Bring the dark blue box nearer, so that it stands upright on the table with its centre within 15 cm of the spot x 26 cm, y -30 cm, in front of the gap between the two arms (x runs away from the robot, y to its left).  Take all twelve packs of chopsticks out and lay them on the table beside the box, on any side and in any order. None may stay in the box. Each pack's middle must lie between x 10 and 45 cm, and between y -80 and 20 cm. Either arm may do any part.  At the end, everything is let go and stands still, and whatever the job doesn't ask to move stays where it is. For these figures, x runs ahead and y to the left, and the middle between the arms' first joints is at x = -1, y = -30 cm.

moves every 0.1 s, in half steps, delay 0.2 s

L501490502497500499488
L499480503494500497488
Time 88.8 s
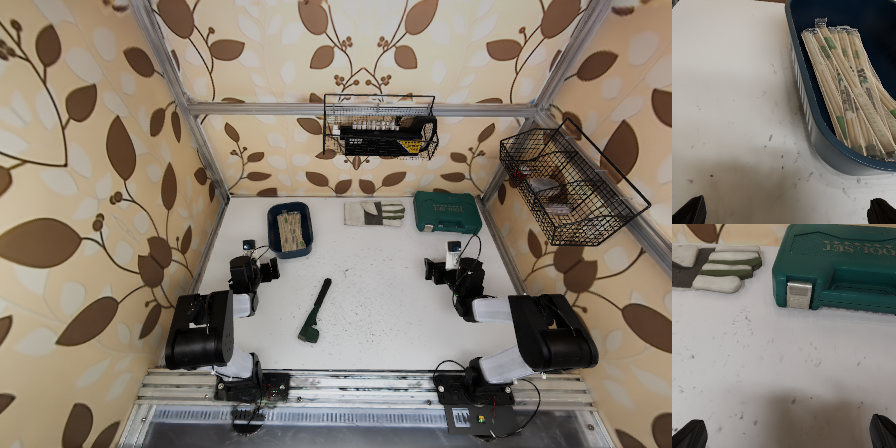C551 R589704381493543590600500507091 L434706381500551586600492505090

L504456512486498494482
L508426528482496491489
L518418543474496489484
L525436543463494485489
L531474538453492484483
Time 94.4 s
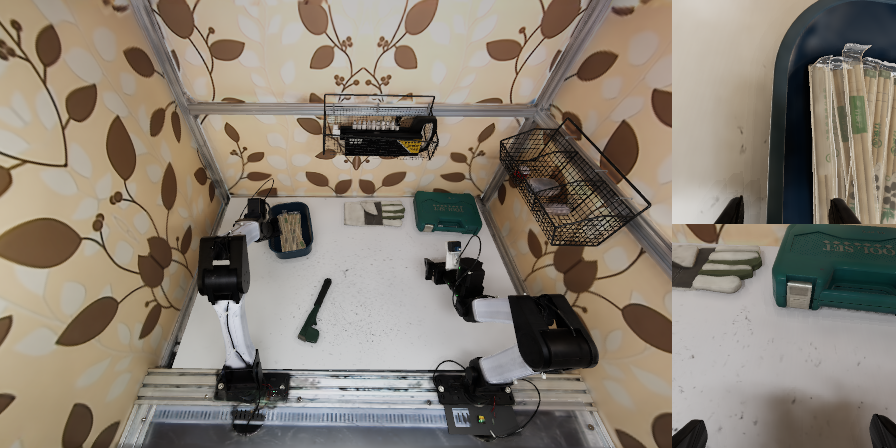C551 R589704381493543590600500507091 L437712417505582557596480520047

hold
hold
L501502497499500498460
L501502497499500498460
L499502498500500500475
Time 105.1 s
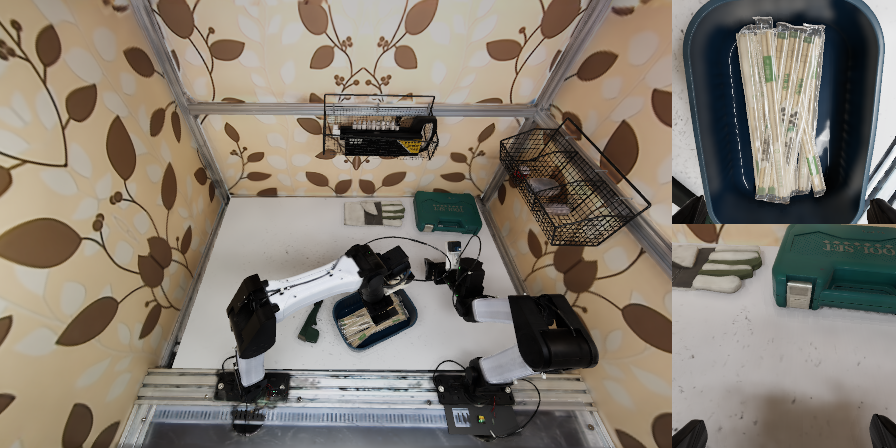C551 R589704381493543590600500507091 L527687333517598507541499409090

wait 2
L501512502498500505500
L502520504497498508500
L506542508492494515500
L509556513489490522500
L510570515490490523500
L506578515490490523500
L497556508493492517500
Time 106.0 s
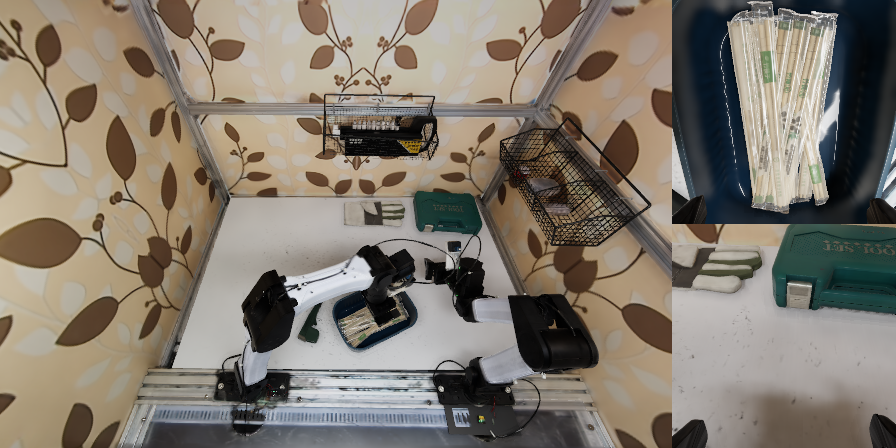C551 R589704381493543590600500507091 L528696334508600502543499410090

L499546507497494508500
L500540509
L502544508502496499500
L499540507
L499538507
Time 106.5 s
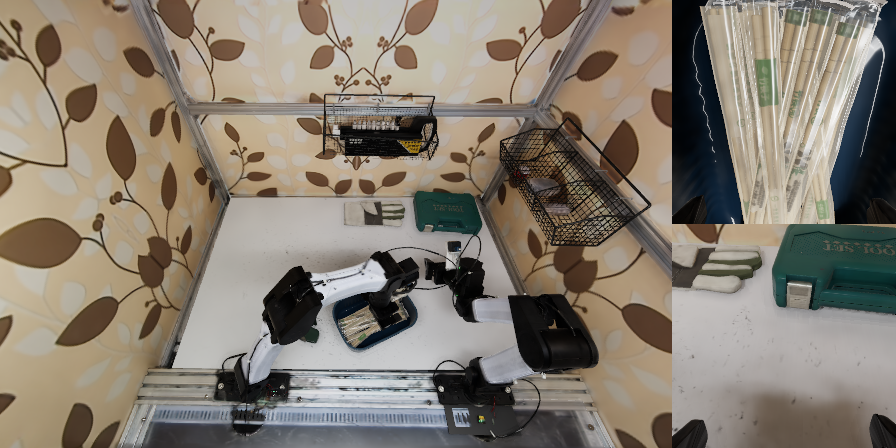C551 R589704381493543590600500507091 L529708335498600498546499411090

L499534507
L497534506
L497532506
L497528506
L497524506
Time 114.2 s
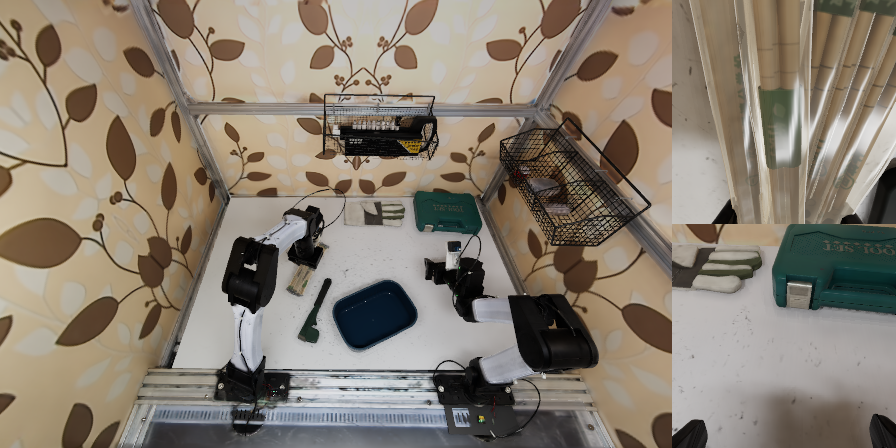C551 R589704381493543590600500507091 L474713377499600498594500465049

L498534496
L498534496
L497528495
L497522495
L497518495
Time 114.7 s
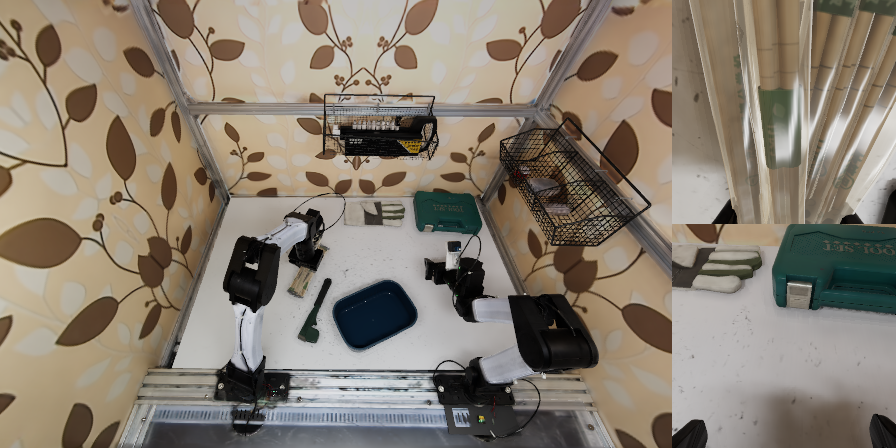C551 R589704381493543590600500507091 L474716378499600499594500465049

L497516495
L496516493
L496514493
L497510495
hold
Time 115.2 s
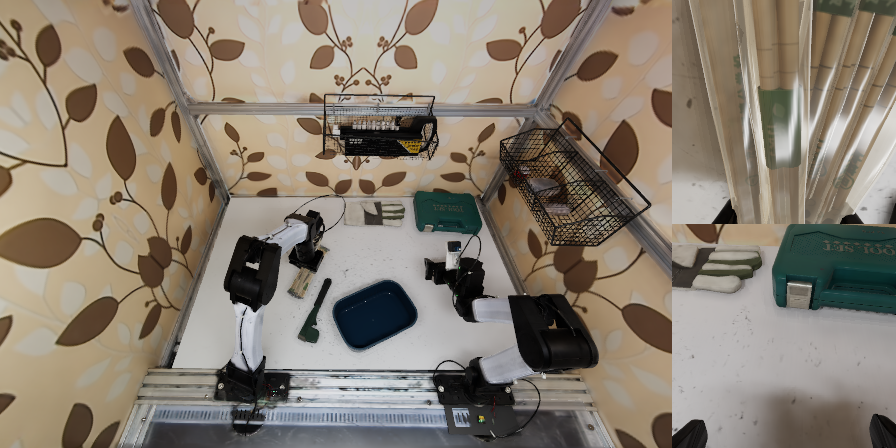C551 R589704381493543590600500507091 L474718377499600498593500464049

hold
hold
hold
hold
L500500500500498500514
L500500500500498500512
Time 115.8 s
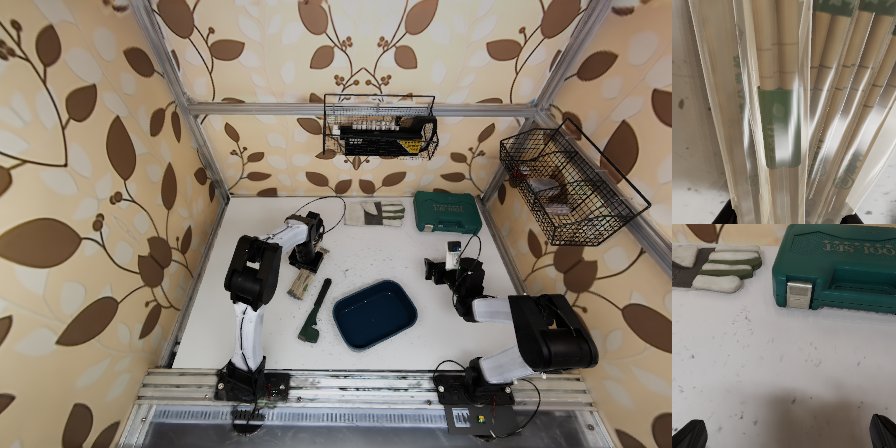C551 R589704381493543590600500507091 L473719377499600498593500463049

L500500500500498500507
hold
hold
hold
L500498500500498500460
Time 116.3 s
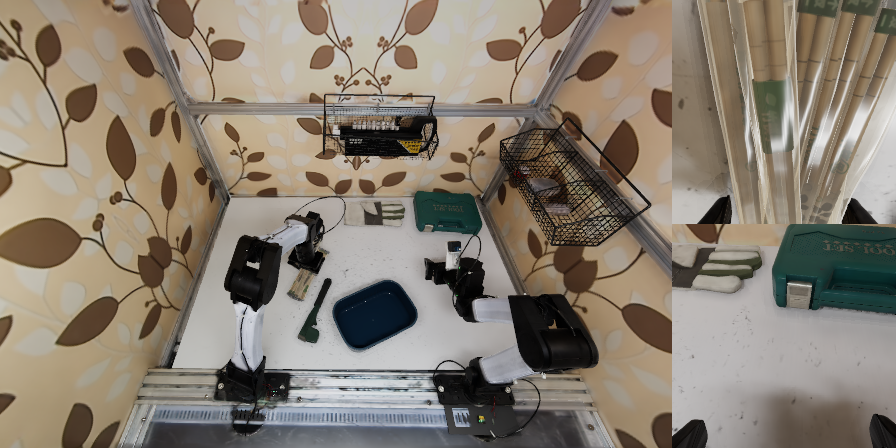C551 R589704381493543590600500507091 L473719377499600498593500463061

L500498500500498500460
L500500500500500500460
L500500500500500500473
L500500500500500500473
L500498500500500500473
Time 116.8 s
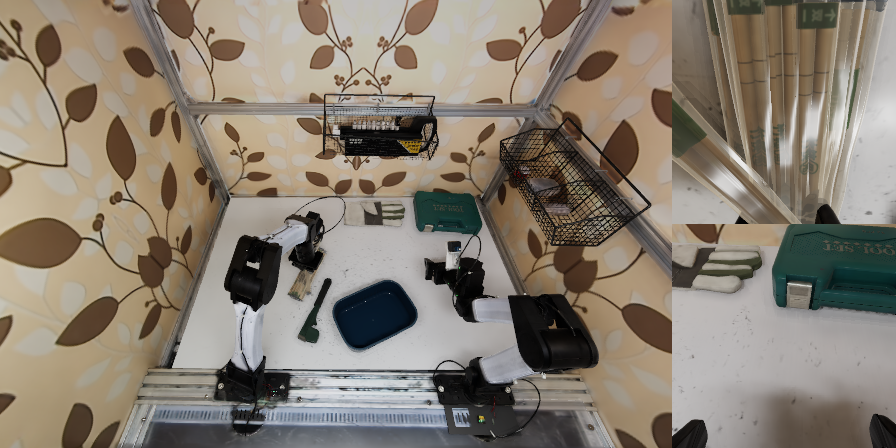C551 R589704381493543590600500507091 L473719377499600498593500464028

L500494500
L500490500
L496480500
L490468503
L472464510
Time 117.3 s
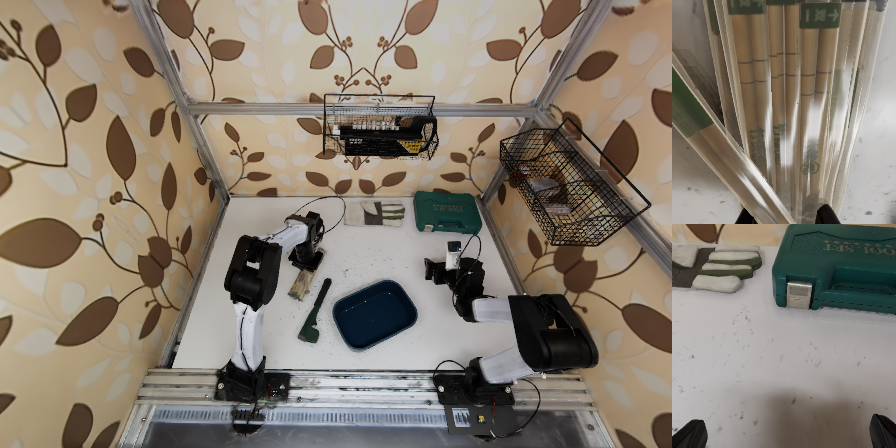C551 R589704381493543590600500507091 L473719377499600498593500464028

L456460519
L449470524
L453480522504506498490
L464486517504508498490
L474490516504508498490
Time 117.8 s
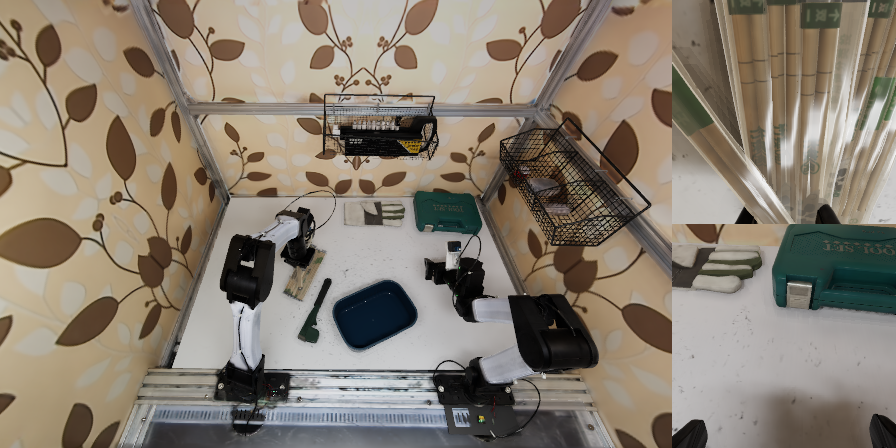C551 R589704381493543590600500507091 L465717380499600496595500468029

L482494514504508498490
L489498513502508499490
L491502514502508499490
L493506513504508498490
L494506514504506498490
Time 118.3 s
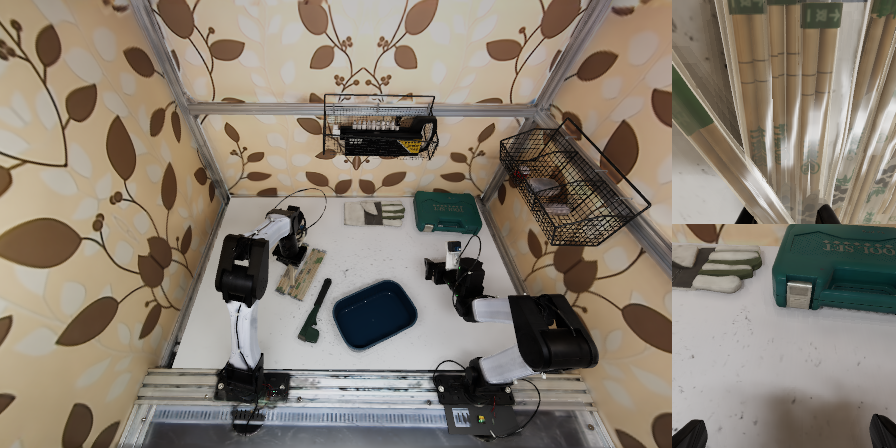C551 R589704381493543590600500507091 L460717381499600496594500467029

L496508513504506498490
L500510509
L503510505
L504506503
L504504503
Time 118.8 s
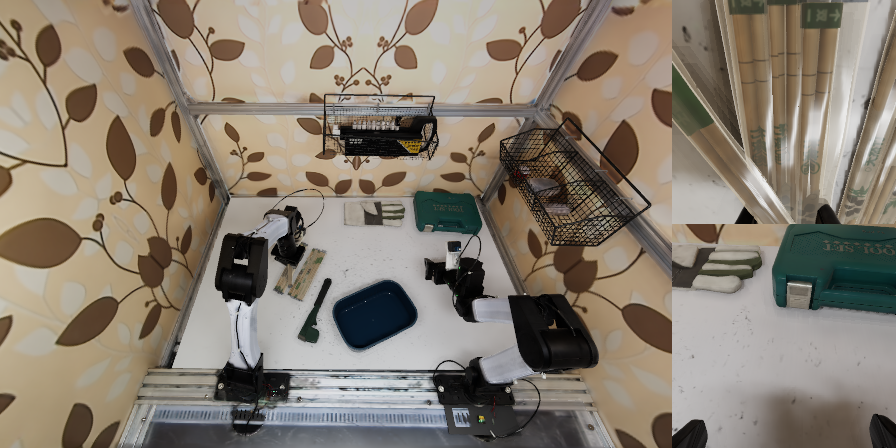C551 R589704381493543590600500507091 L458718382499600497594500466029

L503504501
L503502501
hold
hold
hold
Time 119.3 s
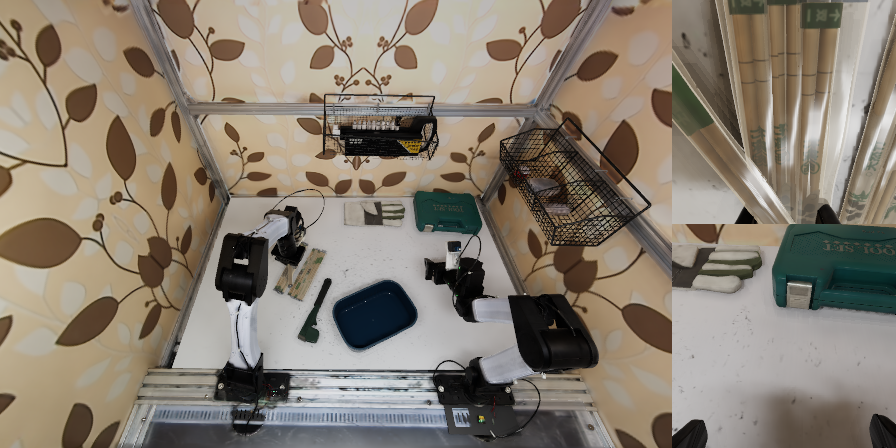C551 R589704381493543590600500507091 L458718382499600497594500465029

hold
L502502499500500500514
L502502499500500500512
L502502499500500500471
L502500499500500500460
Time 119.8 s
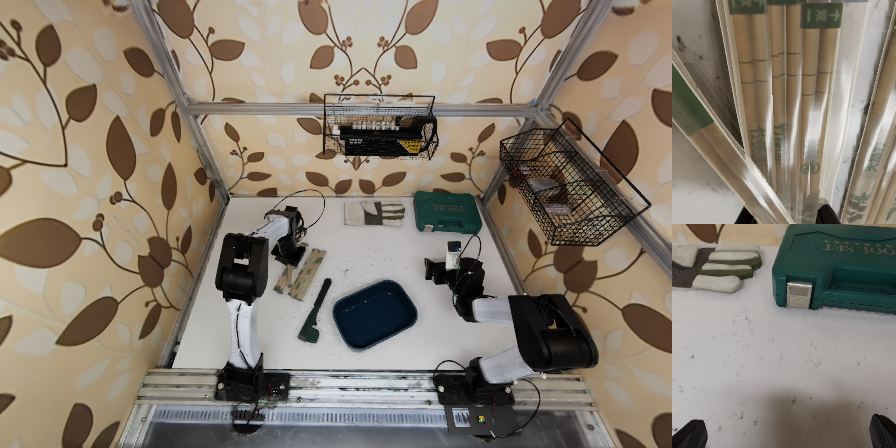C551 R589704381493543590600500507091 L458719382499600497593500464040

L502500499500500500473
L502500499500500500473
L502500499500500500473
L502496499
L502492499
L498482501
L494472501
L478466505
L462460509
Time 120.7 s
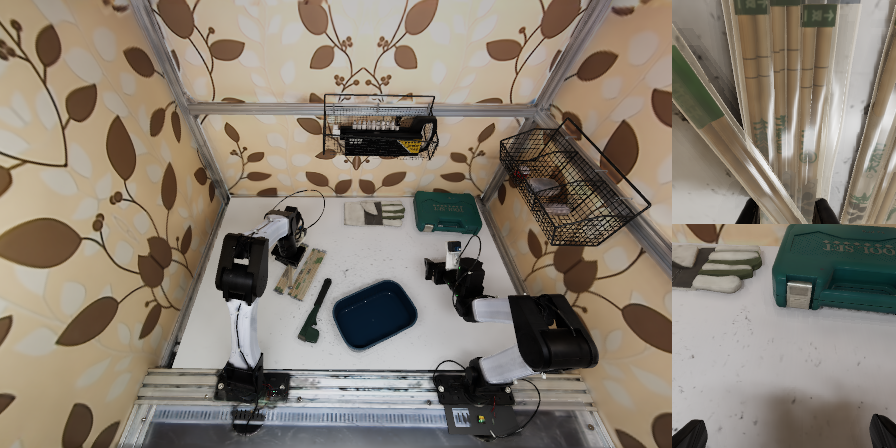C551 R589704381493543590600500507091 L458719382499600497593500464028

L449468515
L449478515
L456486511
L468488512
L476492510
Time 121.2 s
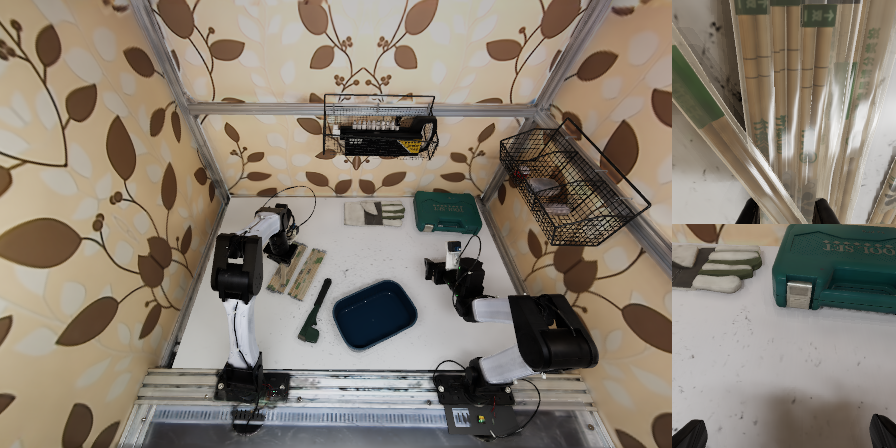C551 R589704381493543590600500507091 L450717383499600496594499465028

L480496510
L483502511
L483506511
L485506510
L489506508
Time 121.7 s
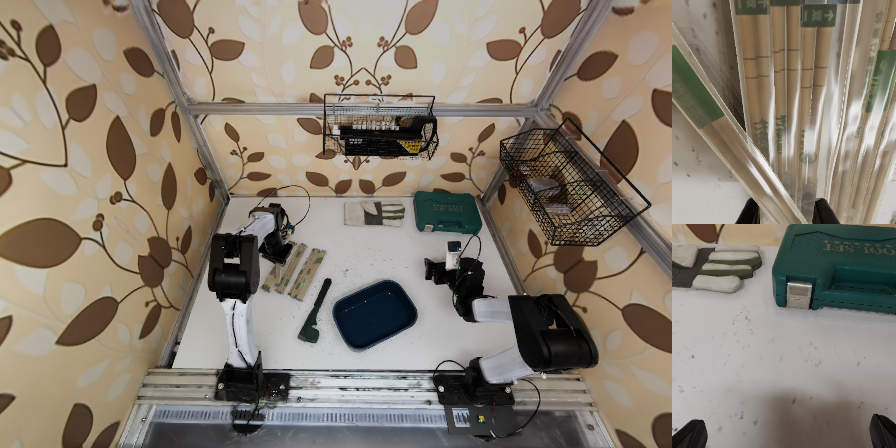C551 R589704381493543590600500507091 L447717384499600496593499464028

L492506506
L494506505
L495504503
L494502501
L494500501
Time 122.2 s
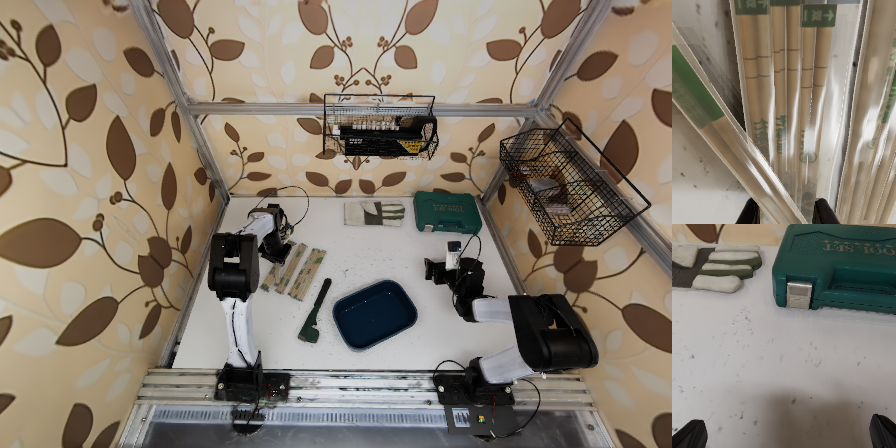C551 R589704381493543590600500507091 L446719385500600497593499464028

L494500501
L494500501
L494500501
L496500502
hold
hold
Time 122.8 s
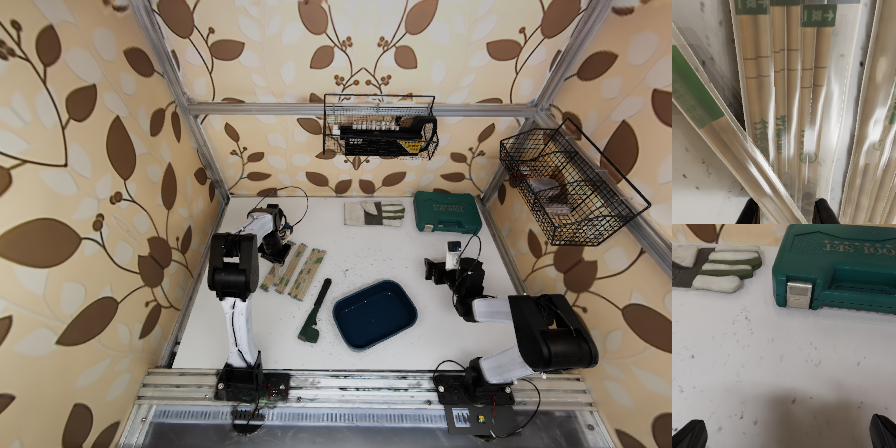C551 R589704381493543590600500507091 L446719385500600497593499464028

L500500500500500500514
L500498500500500500512
L500498500500500500511
hold
hold
hold
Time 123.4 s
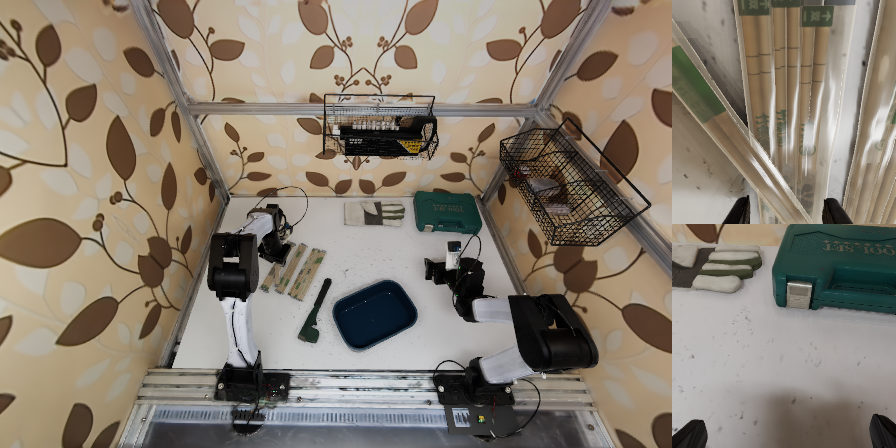C551 R589704381493543590600500507091 L446719385500600497593499464040

L500498500500500500461
L500498500500500500461
L500498500500500500484
L498504496498500501493
L496504497499500503493
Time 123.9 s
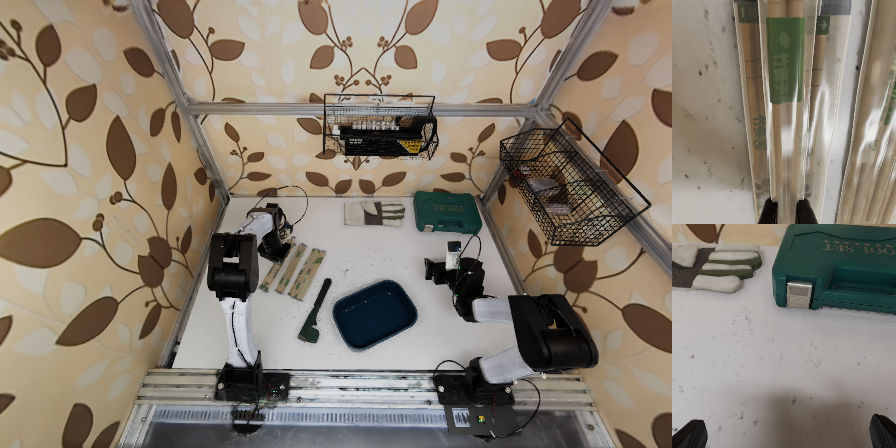C551 R589704381493543590600500507091 L446718385501600498593499464009

L496504497499500503493
L498498496
L499494498
L497482499
L493472499
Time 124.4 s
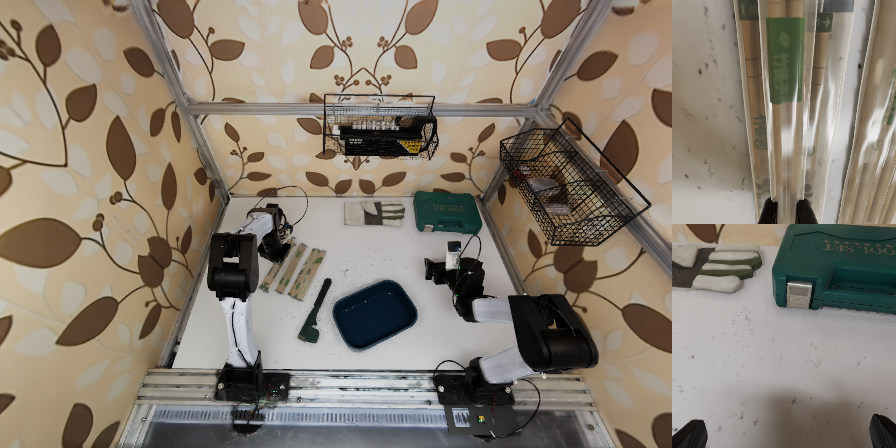C551 R589704381493543590600500507091 L446719385500600498593499464009

L476468501
L459464508
L449472511
L454482511
L465488511
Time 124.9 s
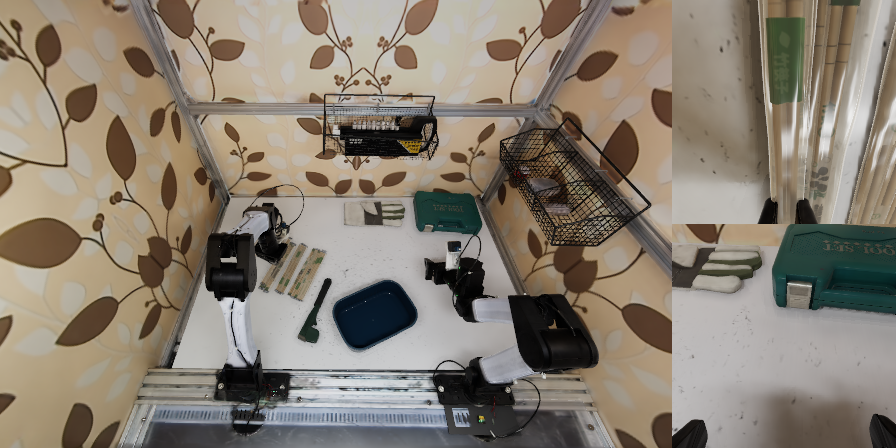C551 R589704381493543590600500507091 L440717384500600495594498465009

L476492510
L484496513
L489502513
L489506513
L489510513
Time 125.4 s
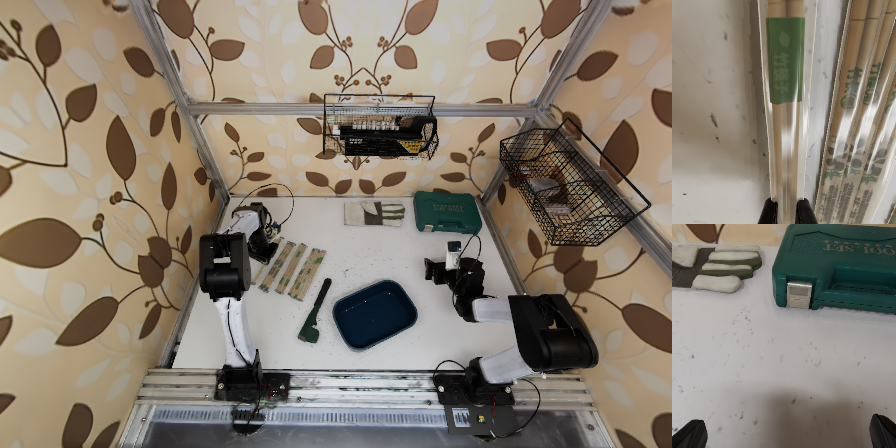C551 R589704381493543590600500507091 L435717384499600495593499464009

L492506511
L496508509
L499510507
L500510504
L500506504
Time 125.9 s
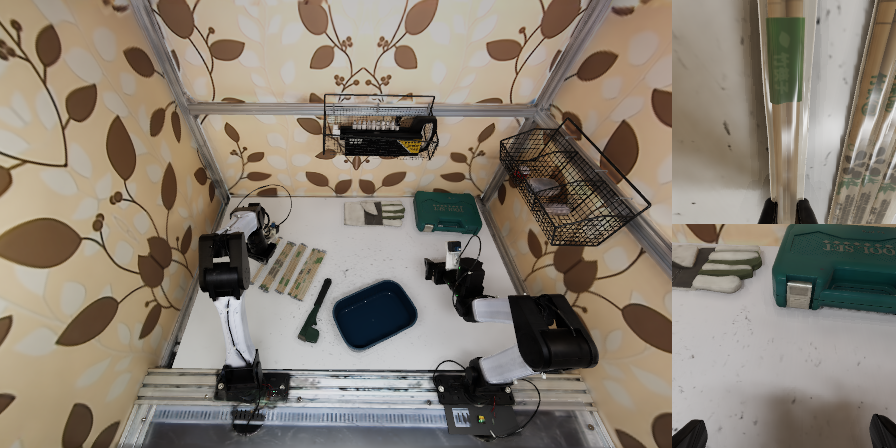C551 R589704381493543590600500507091 L433719385499600497593499464009

L500502504
L501500506
L500500504
L500500504
L500500504
hold
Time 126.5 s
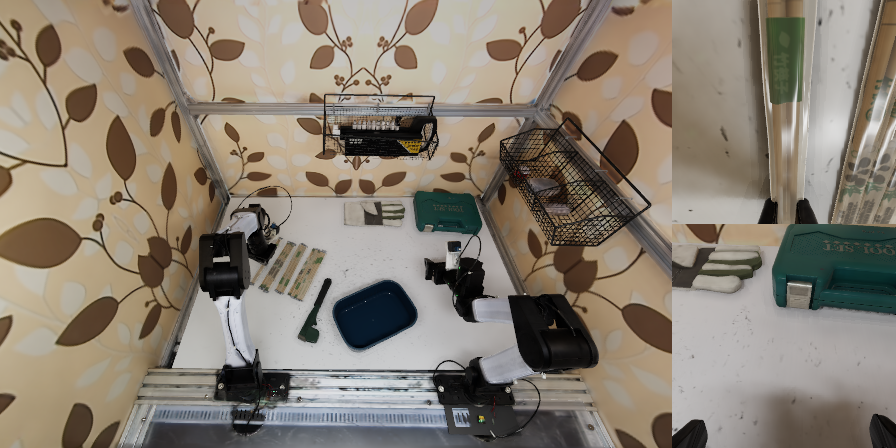C551 R589704381493543590600500507091 L433719385499600497593499464009

hold
L500500500500500500518
L500500500499500498518
L500500500499500498514
hold
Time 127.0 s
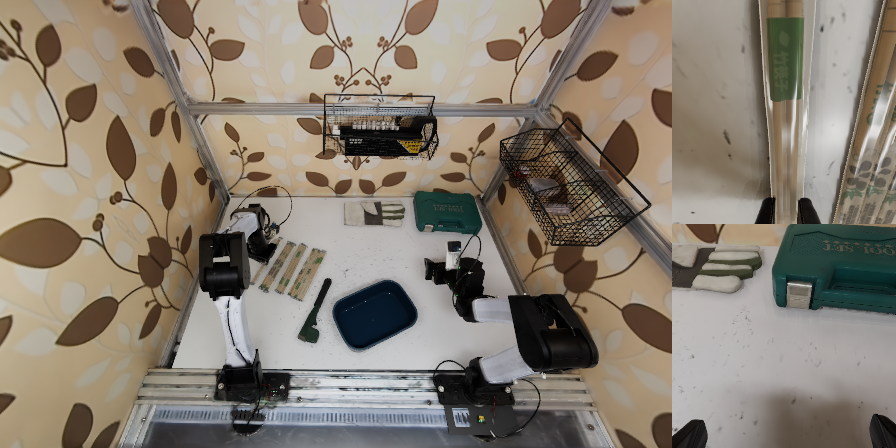C551 R589704381493543590600500507091 L433719386499600498593500464025

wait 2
L501488502
L503478501
L506450499502500499520
L511426499504500498520
L524396494512500496533
L537372490517500493523
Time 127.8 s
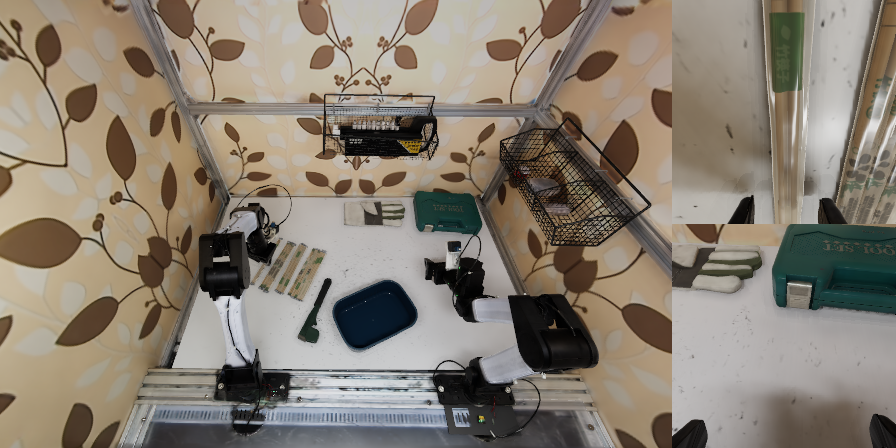C551 R589704381493543590600500507091 L433717386499600496593499464045

L554354483525500492535
L567352481528498490524
L570368479528498490512
L564388476524498490500
L548418480518496491500
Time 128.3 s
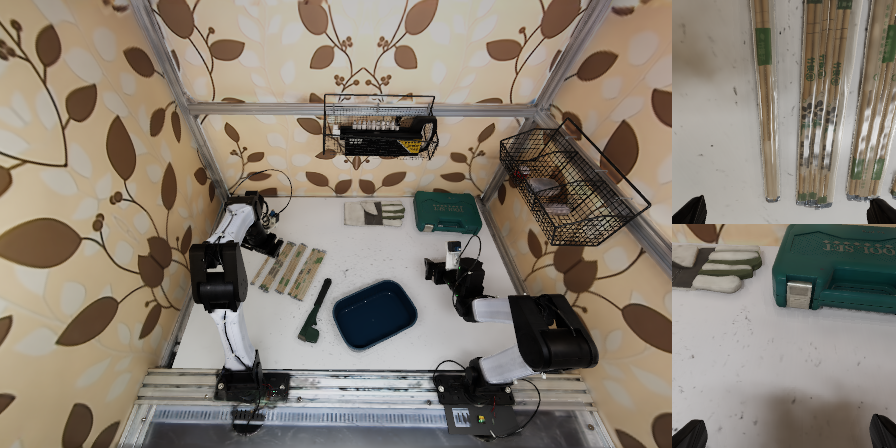C551 R589704381493543590600500507091 L439698384502600506593500463090

L535440482511496492500
L525460487508496494500
L519470493507498496500
L516470496509498495500
L514470497510500497500
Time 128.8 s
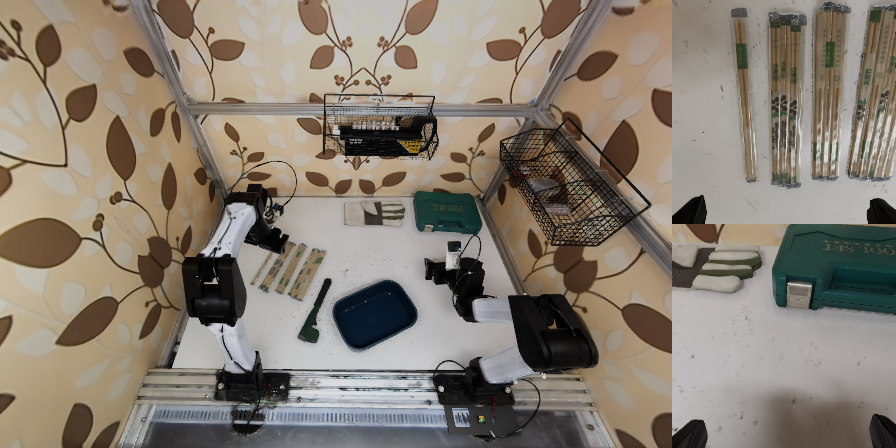C551 R589704381493543590600500507091 L445688381505599513593500464090

L514470497510500497500
L512470498510500497500
L512474496508500498500
L506486499
hold
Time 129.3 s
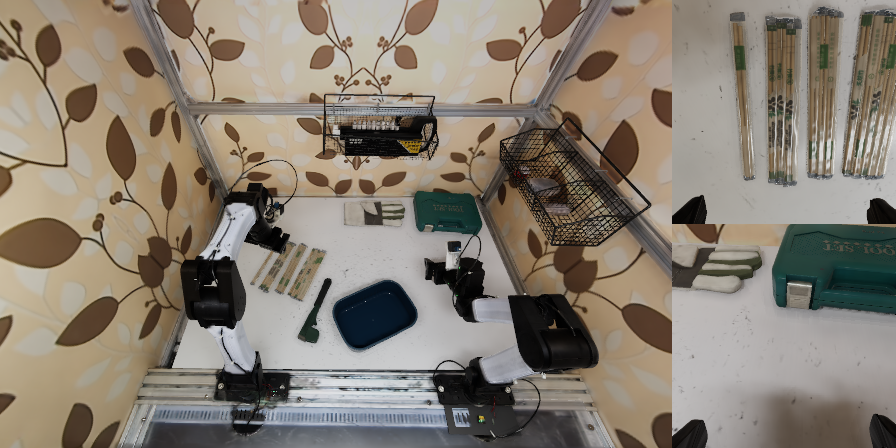C551 R589704381493543590600500507091 L446685381506599516593500464090

L500506500
L500506500
L500506500
L500506500
L500504500
L500504500
L500504500
L500504500
L500504500
L500504500
L500504500
L500504500
L500504500
L498504501
L498504501
L498504501
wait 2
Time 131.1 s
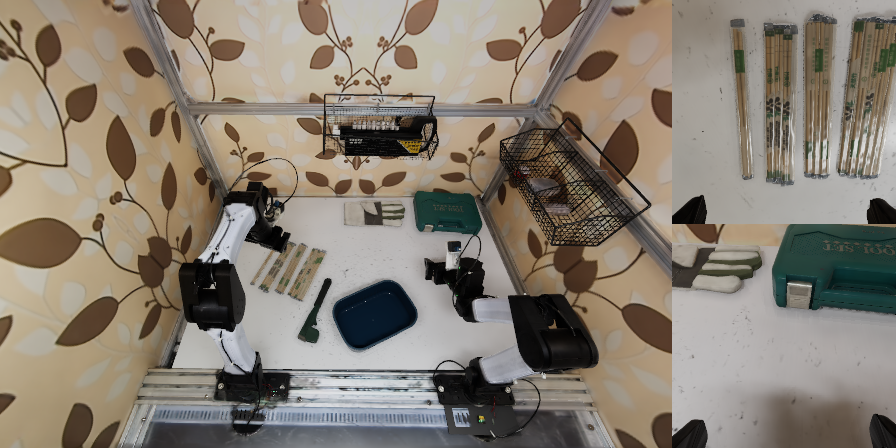C551 R589704381493543590600500507091 L447685381507598516593500464090

hold
hold
hold
hold
hold
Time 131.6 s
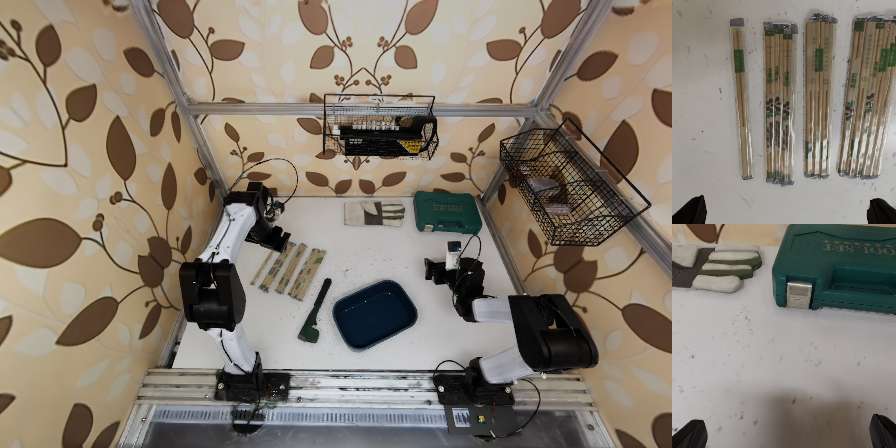C551 R589704381493543590600500507091 L447685381507598516593500464090

hold
hold
hold
hold
hold
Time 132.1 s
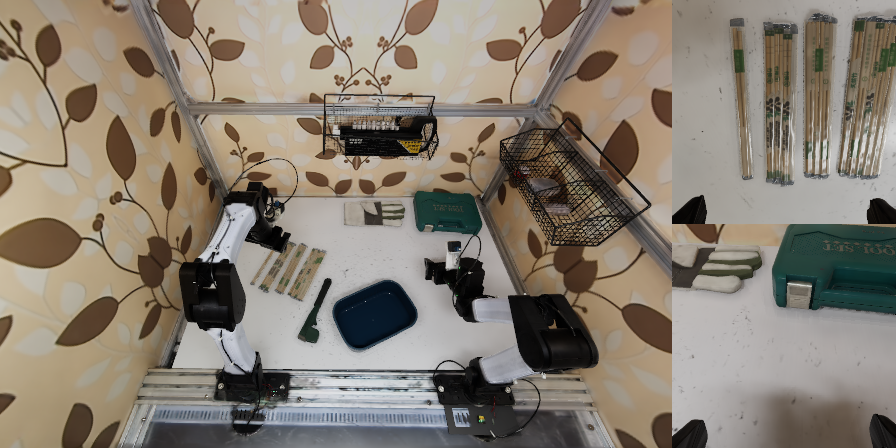C551 R589704381493543590600500507091 L447685381507598516593500464090

hold
hold
hold
hold
hold
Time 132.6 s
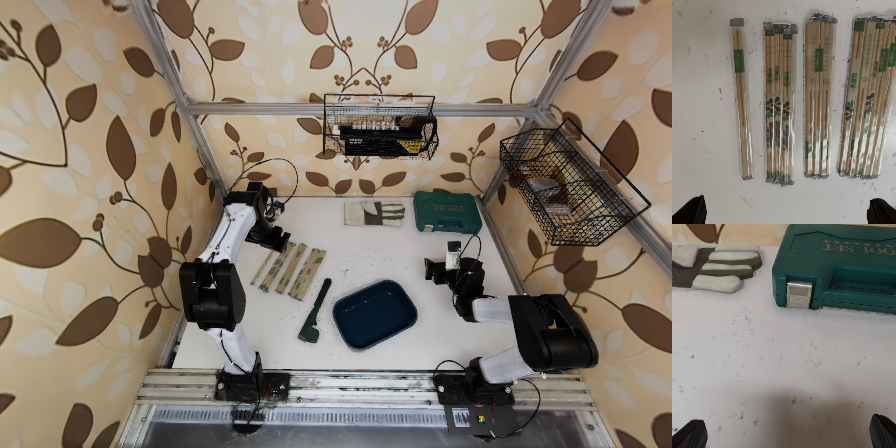C551 R589704381493543590600500507091 L447685381507598516593500464090

done
